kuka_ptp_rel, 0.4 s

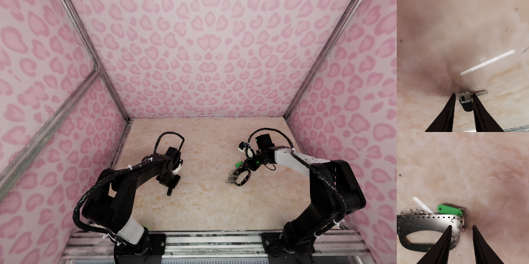R joints 9 100 57 -26 -13 -30, 360 -209 32, 30 28 -91, 67 -74 -1, 35. L joints -21 96 52 -46 1 6, 249 206 17, 0 -1 -100, -45 -89 1, 30. Camera -49 60 800, 64 0 -77, -1 -100 -1

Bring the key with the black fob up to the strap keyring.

R: PTP_REL {A1 1.92, A2 -0.96, A3 6.94, A4 -11.70, A5 0.93, A6 -9.17}
R: GRIP(36.2)
L: PTP_REL {A1 0.72, A2 -0.05, A3 0.92, A4 -0.97, A5 0.03, A6 0.69}
L: GRIP(29.5)
